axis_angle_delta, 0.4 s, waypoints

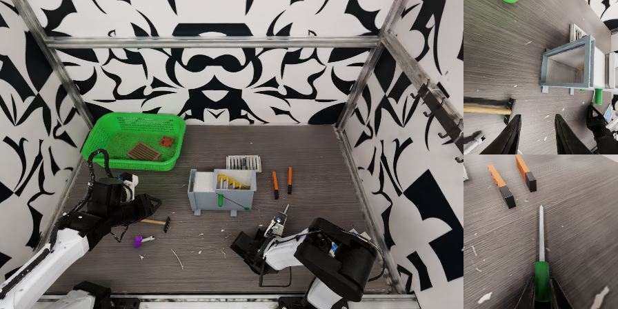R 237 -222 13, 73 -42 -54, -49 -87 2, 13. L 273 176 136, 55 -48 -69, 7 -79 61, 34. Camera -108 -57 884, 62 -1 -79, -1 -100 1

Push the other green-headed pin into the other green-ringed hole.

right position: -3.1 5.1 2.4; rotation: 0.03 0.05 1.00 11.1; gripper: 0.0
left position: 0.0 0.0 0.0; rotation: 0.76 0.11 0.64 0.1; gripper: 3.4
